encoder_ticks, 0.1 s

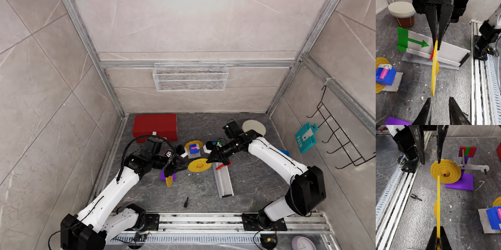R joints 29 89 74 -56 -50 -60, 229 -38 211, -18 77 -61, 98 16 -9, 3. L joints -25 61 51 -39 43 31, 197 83 228, 13 -83 -54, -97 -22 12, 23. Camera -116 60 901, 64 0 -77, 0 -100 0
2373,3060,2886,1411,1482,1364,3,1768,2745,2630,1601,2543,2406,23

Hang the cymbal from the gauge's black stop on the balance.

2373,3063,2886,1400,1461,1364,0,1784,2760,2622,1635,2598,2436,23
